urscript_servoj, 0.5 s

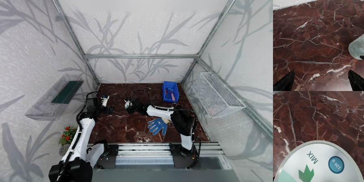R joints 53 117 80 -6 1 1, 334 130 87, 45 57 -68, 78 -63 -1, 80. L joints 10 60 45 -33 18 19, 301 302 168, 67 -20 -72, -28 -96 1, 92. Camera -45 62 789, 64 0 -77, -1 -100 0
servoj([0.9188, 2.0455, 1.3893, -0.0971, 0.0222, 0.0250]) # right
rq_move(37) # right
servoj([0.1771, 1.0475, 0.7830, -0.5724, 0.3175, 0.3282]) # left
rq_move(3) # left

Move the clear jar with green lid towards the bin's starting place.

servoj([0.9336, 2.2476, 1.6535, -0.1793, 0.0121, -0.0025]) # right
rq_move(54) # right
rq_move(0) # left
